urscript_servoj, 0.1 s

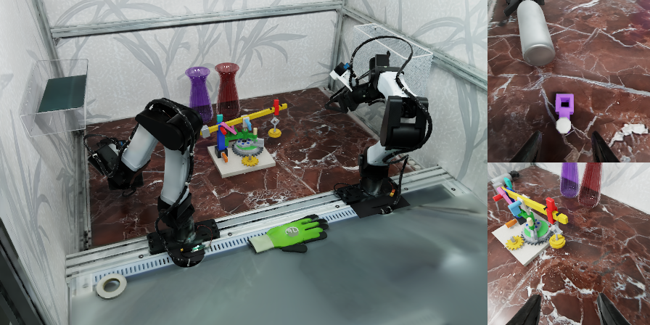R joints -24 49 46 -52 -52 -49, 235 -266 220, 64 58 -50, 67 -74 0, 51. L joints 44 78 22 6 38 36, 277 424 46, 79 -11 -61, -13 -99 1, 46. Camera -805 397 861, 76 -26 -60, -32 -95 0
servoj([-0.4186, 0.8617, 0.8041, -0.9012, -0.9079, -0.8562]) # right
rq_move(116) # right
servoj([0.7735, 1.3678, 0.3773, 0.1032, 0.6696, 0.6358]) # left
rq_move(129) # left

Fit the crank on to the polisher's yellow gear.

rq_move(114) # right
servoj([0.7255, 1.4408, 0.3785, 0.2096, 0.6339, 0.5895]) # left
rq_move(131) # left
